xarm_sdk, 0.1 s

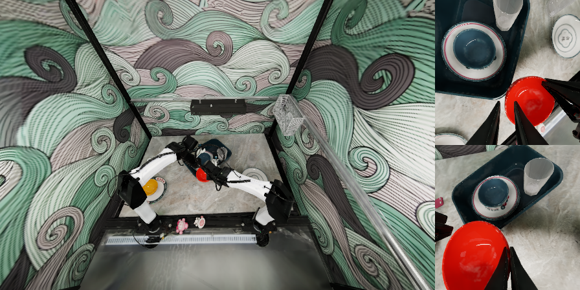R 271 -39 154, 61 17 -77, 8 -99 -15, 6. L 307 54 183, 17 -35 -92, -58 -79 19, 24. Camera -135 -70 894, 65 0 -76, -1 -100 -1
right.set_servo_cartesian([270.8, -39.2, 153.8, -168.8, -37.8, -2.5])
right.set_gripper_position(55)
left.set_servo_cartesian([307.3, 54.2, 182.5, 168.1, -19.6, -32.3])
left.set_gripper_position(217)

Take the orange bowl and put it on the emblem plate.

right.set_servo_cartesian([272.9, -38.4, 156.9, -168.0, -38.6, -2.9])
right.set_gripper_position(0)
left.set_servo_cartesian([304.9, 67.4, 213.0, 168.3, -18.2, -31.4])
left.set_gripper_position(219)
